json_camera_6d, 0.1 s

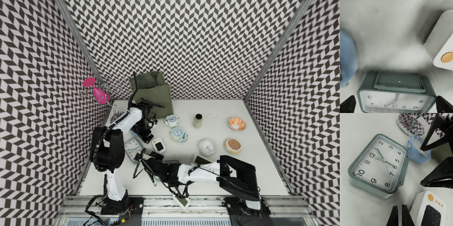R -122 236 715, -55 -20 81, 48 -87 11, 2. L -168 152 794, -9 69 72, 72 54 -43, 92. Camera 794, -1 -63 -78
{"right": {"position": [-0.122, 0.236, 0.715], "rotation": [-0.684, -0.446, -0.577, 0.479, -0.871, 0.105], "gripper": 0.002}, "left": {"position": [-0.168, 0.152, 0.794], "rotation": [0.686, -0.478, 0.549, 0.722, 0.541, -0.432], "gripper": 0.092}}

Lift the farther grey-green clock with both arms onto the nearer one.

{"right": {"position": [-0.141, 0.251, 0.717], "rotation": [-0.731, -0.399, -0.554, 0.407, -0.906, 0.115], "gripper": 0.002}, "left": {"position": [-0.167, 0.148, 0.786], "rotation": [0.679, -0.515, 0.524, 0.732, 0.524, -0.435], "gripper": 0.093}}
